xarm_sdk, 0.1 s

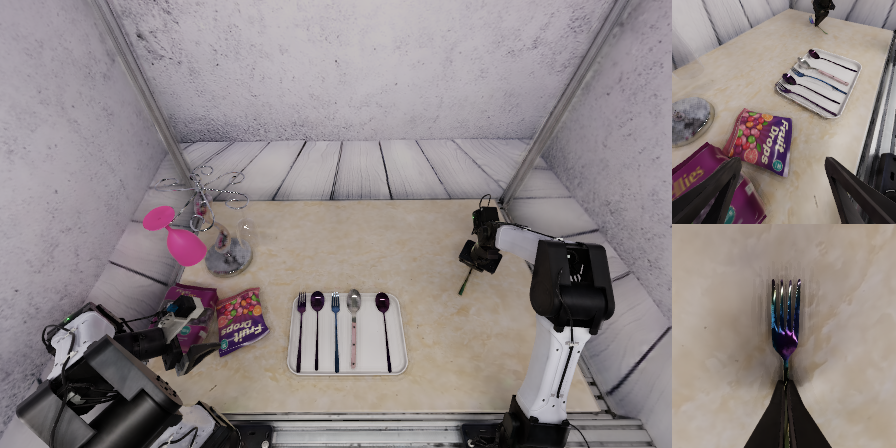R 454 -370 14, 25 -18 -95, -58 -81 0, 4. L 199 355 151, 46 -68 -57, -82 -57 0, 84. Camera -60 63 800, 66 0 -75, 0 -100 -1
right.set_servo_cartesian([454.1, -370.2, 14.3, -179.8, -17.8, -35.8])
right.set_gripper_position(38)
left.set_servo_cartesian([198.6, 355.0, 150.7, 179.7, -55.0, -55.2])
left.set_gripper_position(755)

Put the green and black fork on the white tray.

right.set_servo_cartesian([451.7, -369.8, 33.0, -180.1, -17.5, -35.7])
right.set_gripper_position(0)
left.set_servo_cartesian([198.5, 354.8, 150.6, 179.5, -55.1, -55.1])
left.set_gripper_position(762)
